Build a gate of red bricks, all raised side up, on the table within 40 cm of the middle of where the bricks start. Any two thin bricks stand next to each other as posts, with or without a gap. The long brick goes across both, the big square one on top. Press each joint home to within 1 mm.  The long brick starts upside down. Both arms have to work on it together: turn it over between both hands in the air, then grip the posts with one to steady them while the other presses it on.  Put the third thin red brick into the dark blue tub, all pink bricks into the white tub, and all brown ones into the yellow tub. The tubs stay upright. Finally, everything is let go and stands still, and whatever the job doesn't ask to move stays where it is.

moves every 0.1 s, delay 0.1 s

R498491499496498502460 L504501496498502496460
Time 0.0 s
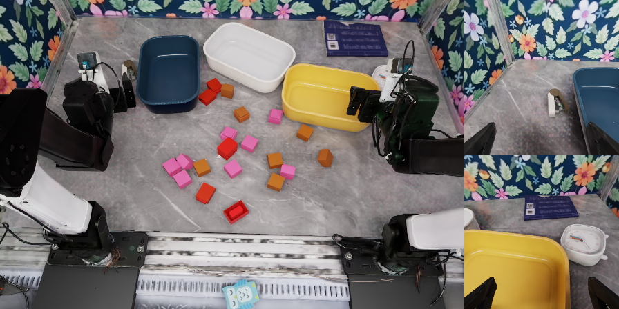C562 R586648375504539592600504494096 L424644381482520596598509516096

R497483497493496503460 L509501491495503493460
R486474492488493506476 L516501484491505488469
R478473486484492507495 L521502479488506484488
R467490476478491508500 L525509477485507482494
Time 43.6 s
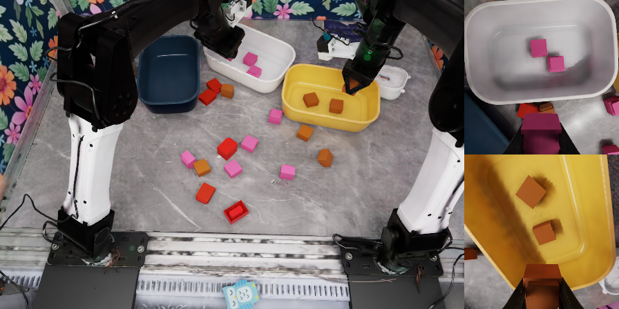C562 R574649376498600500557501582031 L500642400524591534580501440031

R524513495500491499490 L506500533502494498490
R515517498501494499490 L502514525501494499490
R506523499501495499490 L501524522501493499490
R502530498501496499490 L503532526503492498490
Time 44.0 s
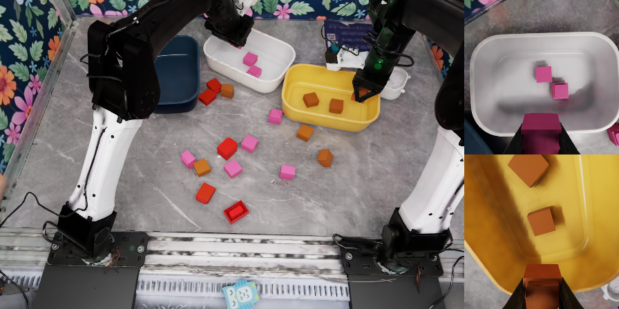C562 R580654375499600498551502586031 L505644410525589538582501443031

R502524498500497499490 L503523525504494497490
R502521500 L502520521505495497490
R502518500 L501517517506496497490
R501518498 L499519514505497497490
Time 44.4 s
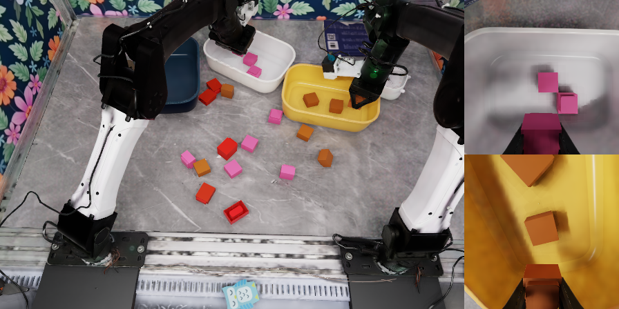C562 R580661375499600499548501588031 L506654414523589538585500447031

R501518496 L499516513505497497490
R501515495 L500506514506498497490
R502511495 L500501515507498497490
R502508495 L500501513506498498490
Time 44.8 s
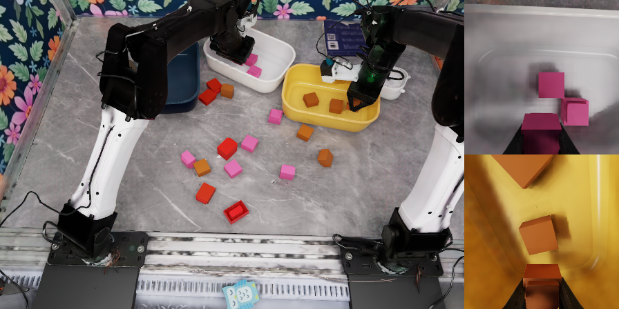C562 R580664375499600500548501588031 L506662414523589539586500449031

R502506494 L499502511505498498490
R502506493 L498502510504499498490
R501506493 L498504509504499499490
R501507493 L498504509503499499490
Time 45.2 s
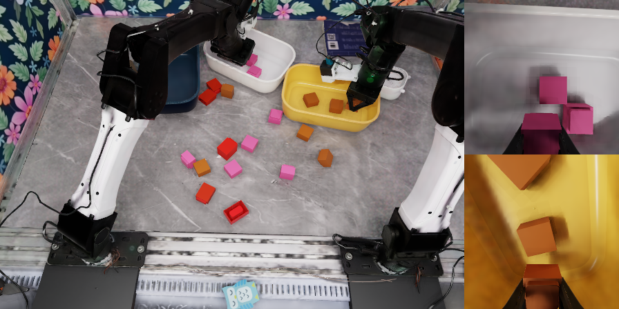C562 R580665376499600500548501588031 L506664415524588540586500449031

R502505494 L498503509503499499490
R502503496499500499516 L498501508503499499490
R501501498500500499516 L498502507
R500500499500500499512 L497502507
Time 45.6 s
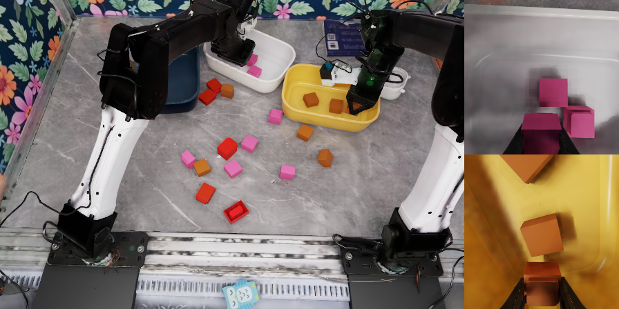C562 R581666374499600498548502588040 L507665416524588541586500449031

L497501507
L497501507
L497501506
L497502504501499500517
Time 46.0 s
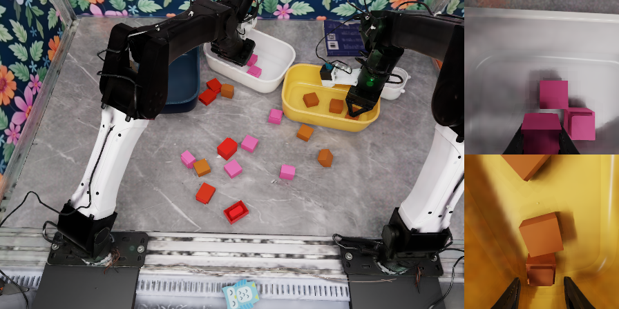C562 R581666374500600499548501588046 L507664416525587542586500449031

L497503502500499500517
L498503500500500500512
L499503499
L500502499
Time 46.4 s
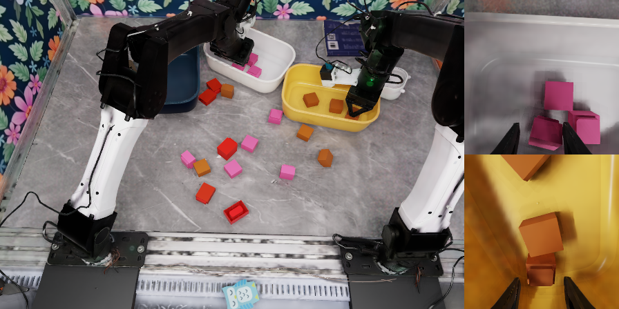C562 R581666374500600499548501588046 L506665417524587543587500450046

hold
L501498501
hold
hold
L501498500
L501498500
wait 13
L500484499
L500470497
L500452487496495499505
L499439477493491497505
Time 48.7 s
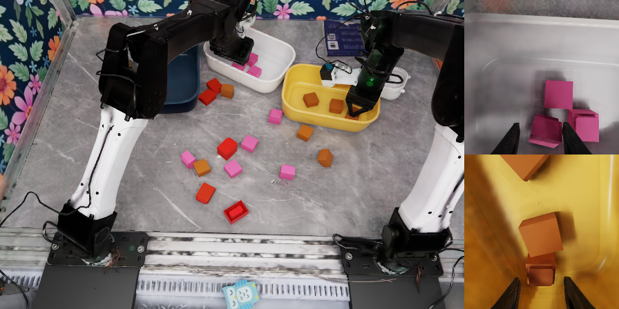C562 R581666374500600499548501588046 L506662417524587543587500450047

L497439460488485496500
L496445446484481495500
L498460438484481496500
L499473438485481497500
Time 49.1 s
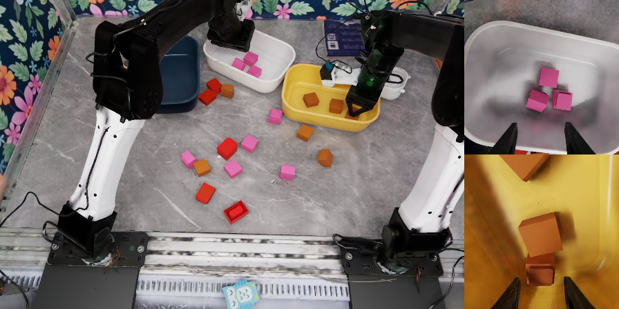C562 R581666374500600499548501588046 L505647410522590538593493463051

L497486441486482498500
L495494444487481500500
L494496447488481500500
L495494447490480501500
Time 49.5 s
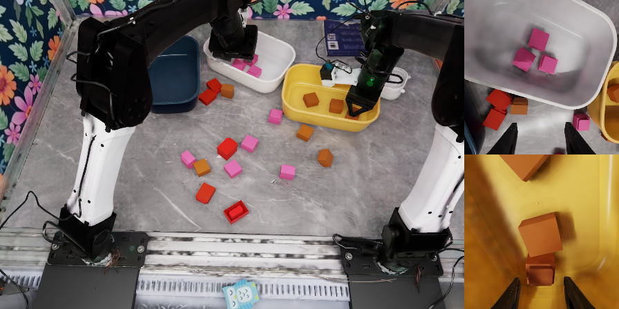C562 R581666374500600499548501588046 L506644391518594528597487482051

L495491462494485500500
L495490462495485501500
L493491459495484502500
L492493451493482503500
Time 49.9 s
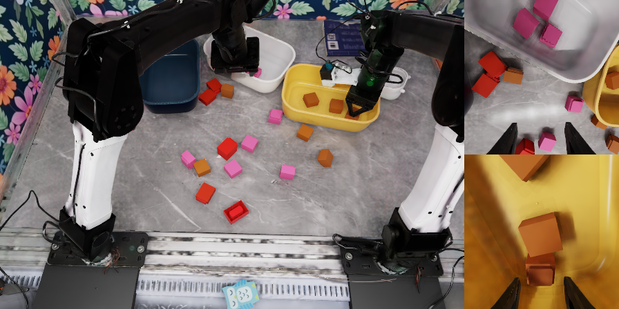C562 R581666374500600499548501588046 L506644380515596524599486496051

L494492460495486502500
L493492460495485503500
L490494458495483504500
L489496450494481505500
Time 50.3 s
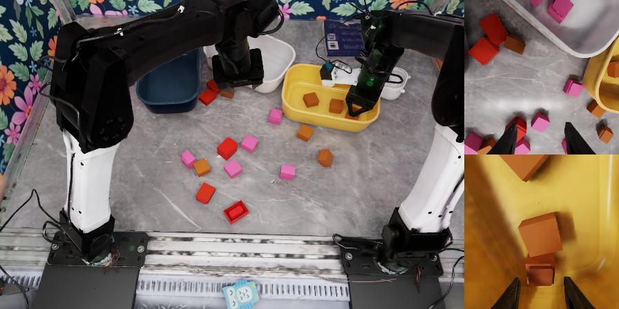C562 R581666374500600499548501588046 L506643368511597521599487510051

L490495458495485504500
L490494459496484505500
L488494458497483505500
L486496451496481507500
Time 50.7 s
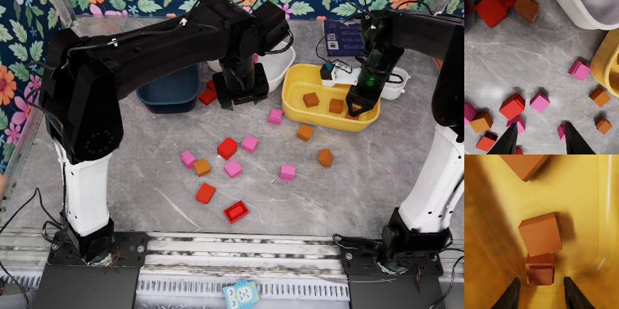C562 R581666374500600499548501588046 L507643357508598518597488522051

L488495458497485506500
L487499460497483506500
L485506459498481508500
L484510454498480509500
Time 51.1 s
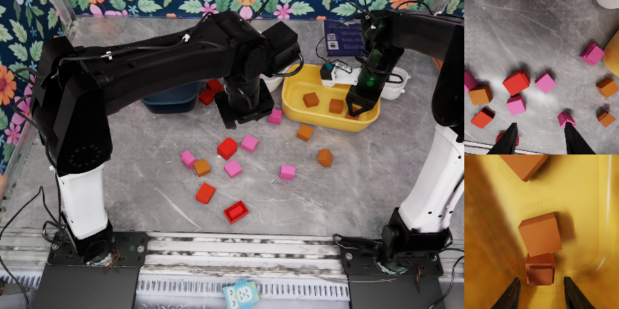C562 R581666374500600499548501588046 L507643344502599516592492537051

L486516458498481508500
L485519468500483507500
L484519479501485506500
L487515485502487505500
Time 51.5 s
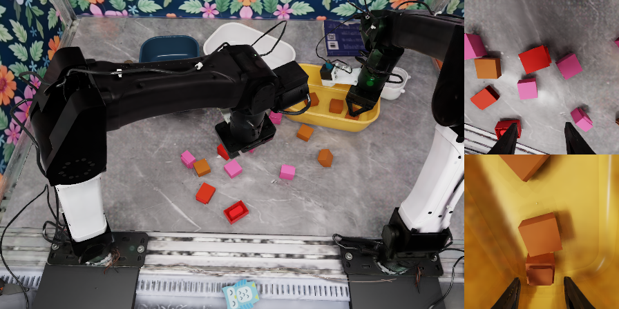C562 R581666374500600499548501588046 L505651332494599512586499550051

L490511488502490504500
L491505492502493504500
L490506495502496504500
L488507497501497504500
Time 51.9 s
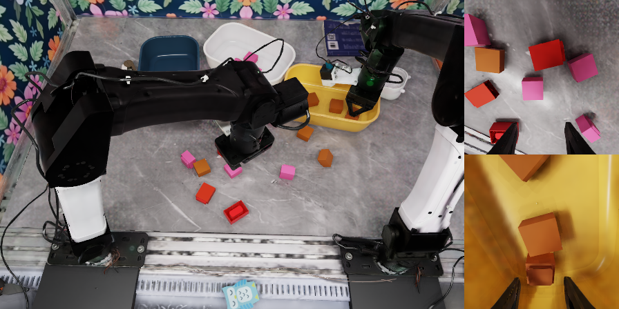C562 R581666374500600499548501588046 L506654331493599513583498556051

L487510496501499505500
L487509496500499505500
L488509497500499505500
L488509497500499505500
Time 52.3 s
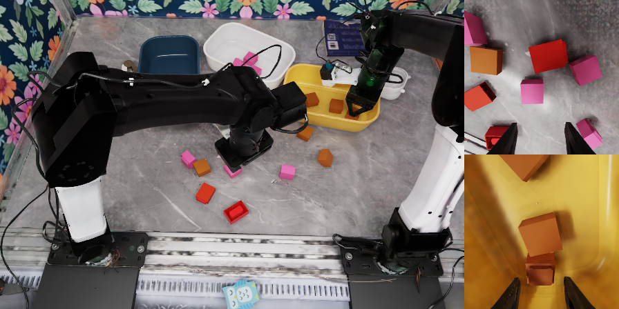C562 R581666374500600499548501588046 L506656331494599514582497557051

L487509497500499505500
L487507497500499506500
L487505497500500506500
L487504497500500506500
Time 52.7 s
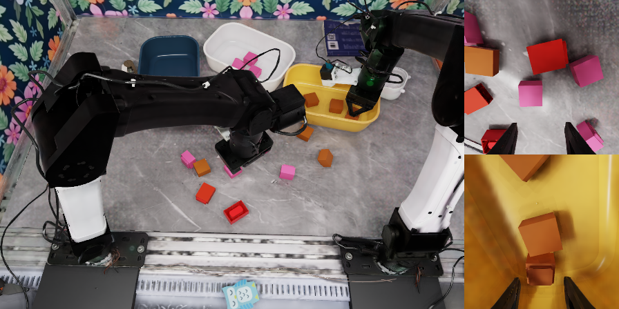C562 R581666374500600499548501588046 L506658331495599514582496557051

L486504496499500506500
L485504496499500507500
L487502496499500506500
L490501497499500505500
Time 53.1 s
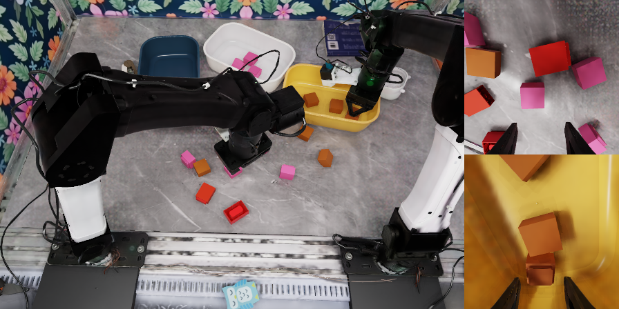C562 R581666374500600499548501588046 L505658331493599514582497557051

L492501497499500504500
L495501498
L498501499
hold
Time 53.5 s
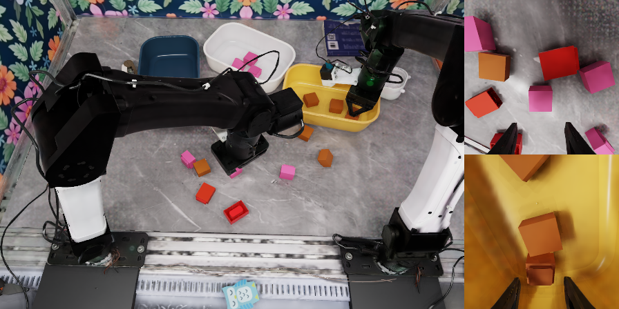C562 R581666374500600499548501588046 L502658330489598514582501557051

hold
hold
hold
hold
hold
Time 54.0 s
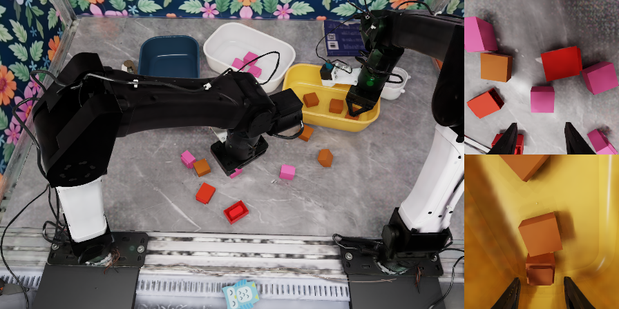C562 R581666374500600499548501588046 L502659330488598514582502557051

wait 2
R499489499 L501512501
R499477498 L500524503
R496464492501499501506 L499529503
R494458486501498502506 L500528504
R492461480499498503500 L503520505502500497500
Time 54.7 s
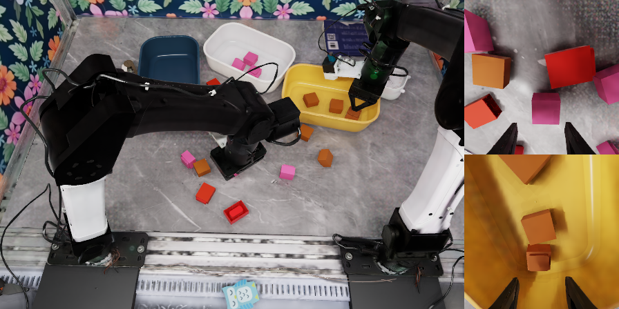C562 R581658374500600501548499588050 L501665330487598513582504557051

R486471472498496504500 L504516506502500497500
R480481464498495506500 L502515506502500497500
R477489459497494507500 L501515506
R476497455497494507500 L500511505
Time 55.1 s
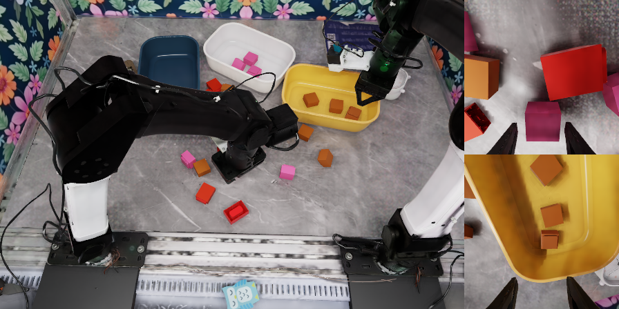C562 R578646368498600505546496589051 L502670330488598514582502558051

R475503457498495507500 L500506504
R475507458498495507500 L501503503
R474510460499496507500 L499502502
R475512462500496508500 L498502502
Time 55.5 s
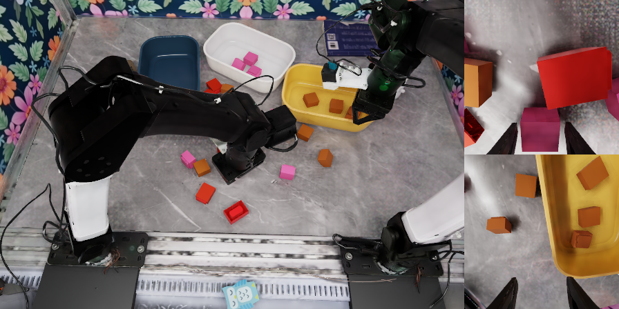C562 R571645353493600504540499591051 L502671331489598514581500558051

R475514465501496508500 L498502502
R478519474501497507500 L498502501
R481523484501498506500
R484526491500499505500
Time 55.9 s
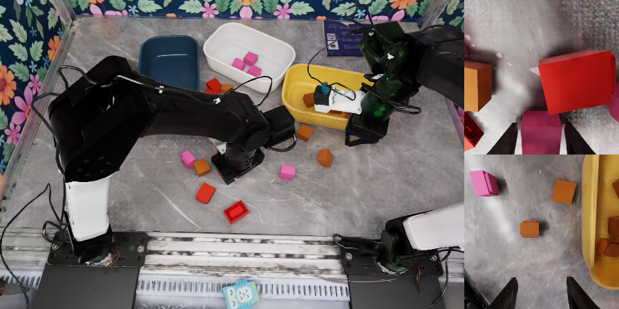C562 R565647342489599504536500593051 L502672331489598514581500558051

R487524495500499505500
R488519497501499505500
R490513498501499504500
R490512500501499503500 L500499500500500500468
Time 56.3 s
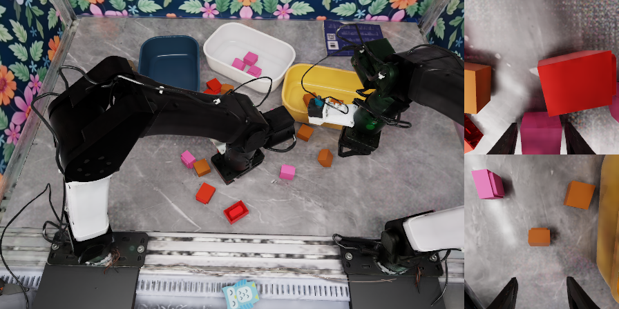C562 R563653339487599504535501594051 L502672331490598514582500557051

R491513500500500503500 L500499500500500500468
R492515500 L500499500500500500483
R493517499 L500499500500500500489
R493517499 L500499500500500500489
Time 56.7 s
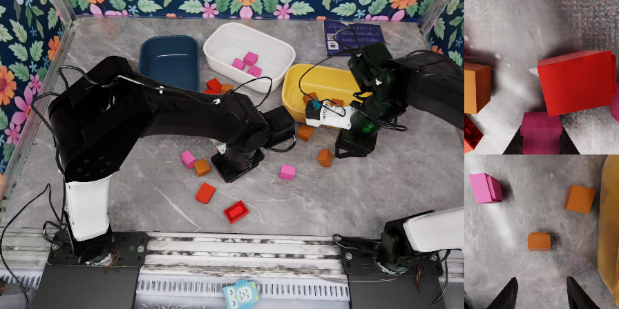C562 R562655339486599506536499593051 L502672331490598514582500557031

R494516499 L500499500500500500489
R494514499
R494512498498499502500
R495512497497499502500
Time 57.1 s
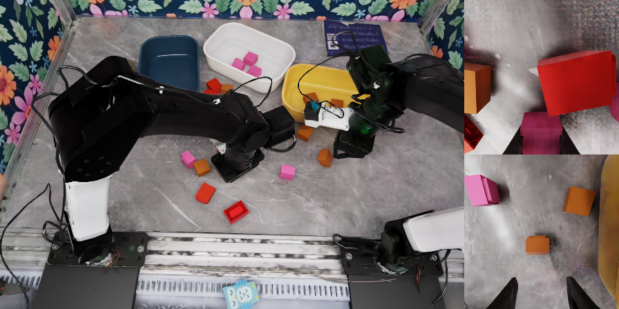C562 R562656340486599508536498593051 L502672331490598514582500557031

R495512496497499502500
R495511496497499502500
R496509497497499501500
R497505499
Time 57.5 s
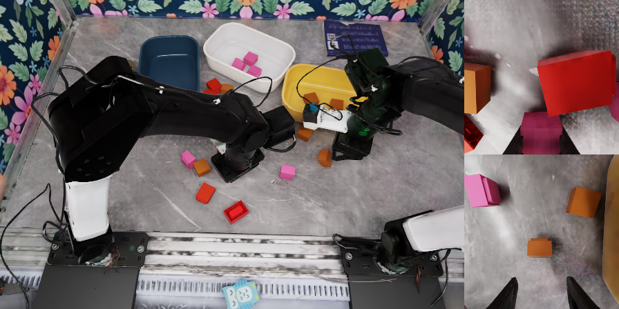C562 R561658339485599506535500593051 L502672331490598514582500557031

R498502500
hold
hold
hold
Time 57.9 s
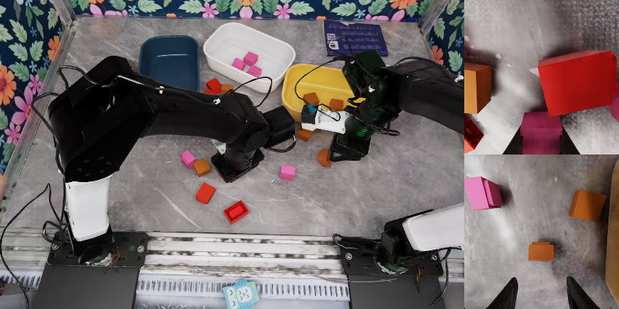C562 R560659339484599505535501594051 L501672331489598514582501557031

hold
R499513500 L501485502
R496526501 L501470504
R496528502 L502458511501504498490
R495521506 L502452517501508496490
R495512510504501501500 L499454518501511496490
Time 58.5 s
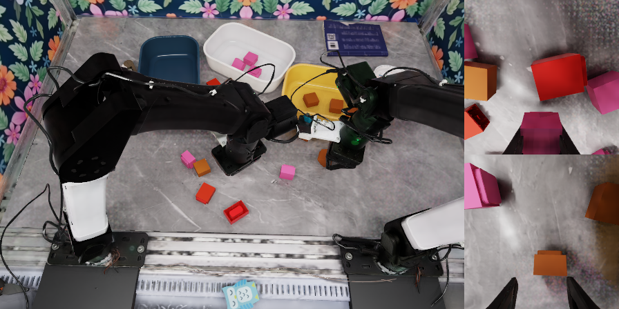C562 R560667337485599501535504594051 L503665333491598515583499556031

R496507509504500501500 L497469512500509498490
R498508506 L499474514500512498490
R499508505 L501475520500514497490
R498510504 L504470529501517495490
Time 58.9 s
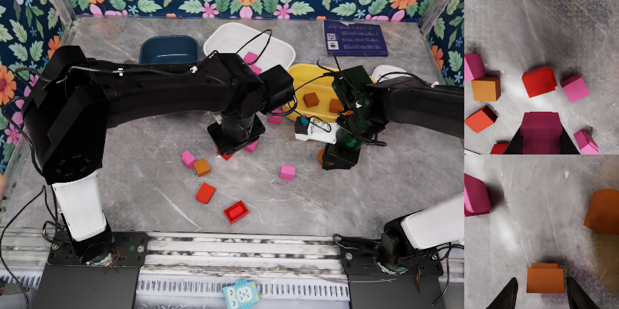C562 R559669339484599504535502594051 L502654340495598518587496549031

R499507503 L505476522501514495490
R499504503 L507484524502515495490
R500501504 L507491528502517495490
R500501503 L510491539504518494490
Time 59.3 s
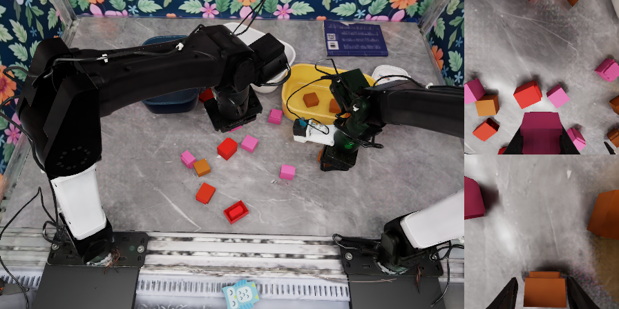C562 R558671339484599504535502594051 L501647349500598520592492538031

R501501502 L510494533504514495490
L513501534504515495490
L515505536505517496490
L517504545506518495490
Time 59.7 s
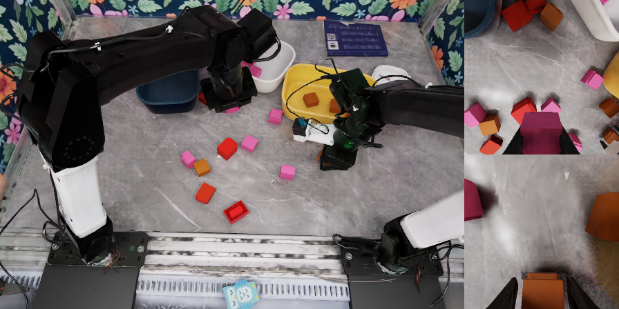C562 R558672340483599505535501594051 L501644359505597523596489525031

L515503539506515494490
L515502540507515494490
L517501541508517495490
L519501549510518495490
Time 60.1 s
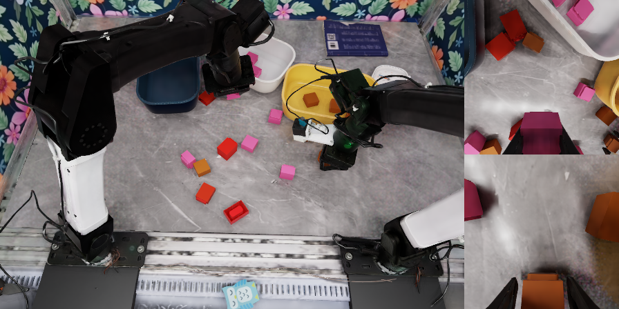C562 R558672340483599504535502594051 L502645370510596526598486512031

L517502540508514495490
R501499501501500499467 L515502539509514496490
R501499501501500499467 L517500542510516496490
R501500501501500499483 L518499550512517496490
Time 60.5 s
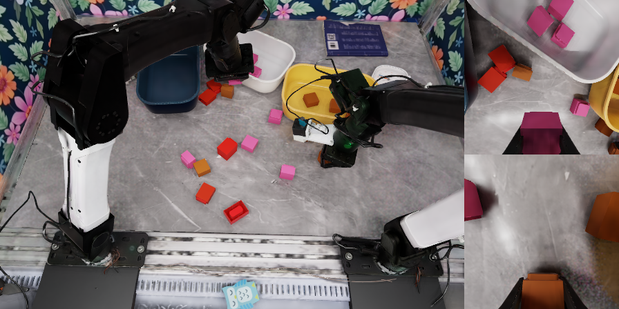C562 R558672340484599505535501594031 L503645382516594531599485497031

R500499500500500500489 L515500541510513496490
R500499500500500500489 L515501540510514497490
R500499500500500500489 L516501542511515497490
L518500550514516497490
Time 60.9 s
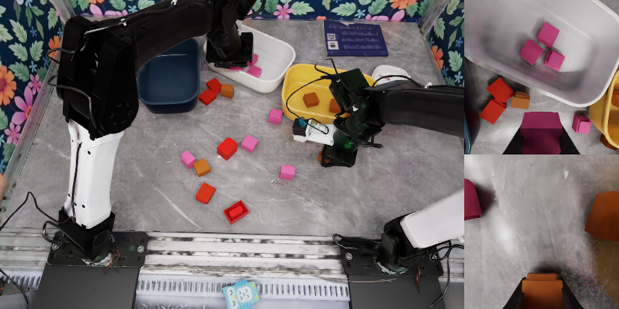C562 R558672340484599505535501594031 L505645394520591536598485484031

L515503554515516498490
L515504555516517499490
L516503552516517499490
L516510549517517500490
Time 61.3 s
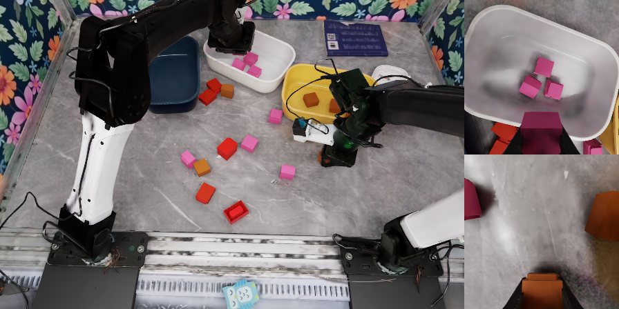C562 R558672340484599505535501594031 L506646407523587543595489472031

L516517547518517501490
L516519542517516501490
L516523535515513500490
L516520529513510498490
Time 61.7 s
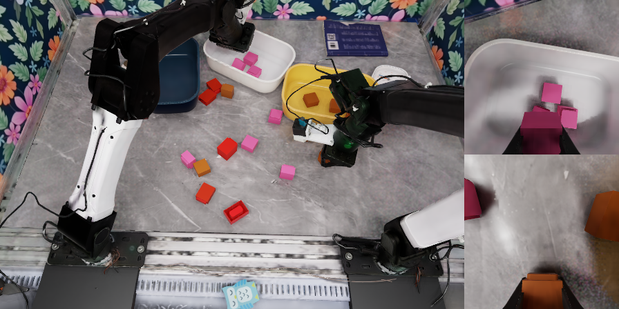C562 R558672340484599505535501594031 L506654418525583549590498457031

L515517524511508497490
L513519519509506497490
L511520515506505497490
L510520512505503497490
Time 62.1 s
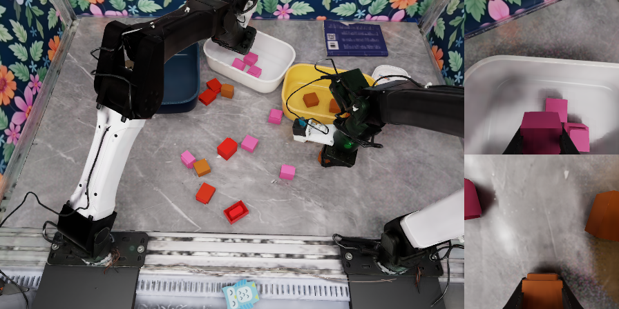C562 R558672340484599505535501594031 L508658422527580554588502452031

L509518510504503496490
L509517509504502496490
L509517508503502496490
L509517509503502496490
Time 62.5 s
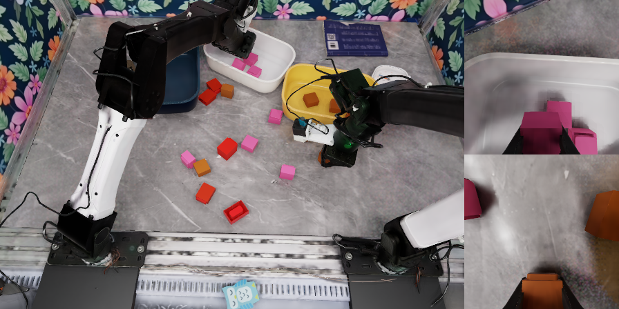C562 R558672340484599505535501594031 L508660423528579554588503452031

L509518508503502496490
L508517507502502496490
L508515506502502496490
L508511507503502496490
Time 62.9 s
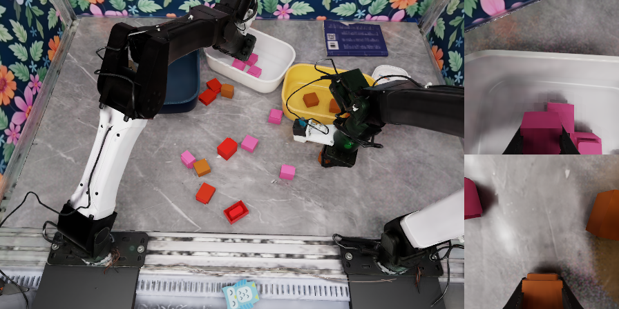C562 R558672340484599504535502594031 L508663423528579555588503452031

L508510507503502496517
L509509506502502496517
L509508506502502496512
L507508505502502497500
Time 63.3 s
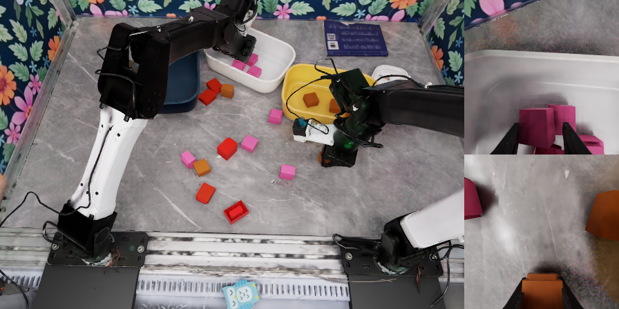C562 R558672340484599504535501594031 L509664424529578555587502451046

L506504504502501498500
L504500503
L502498502
L501498501
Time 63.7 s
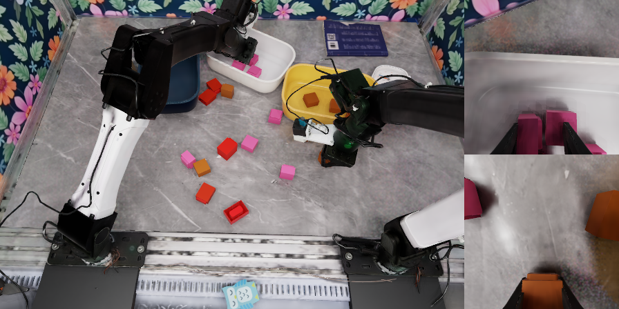C562 R558672340484599504535501594031 L510666425531577556587501451046

hold
hold
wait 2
R500487502 L500486497
R500474503 L501473496
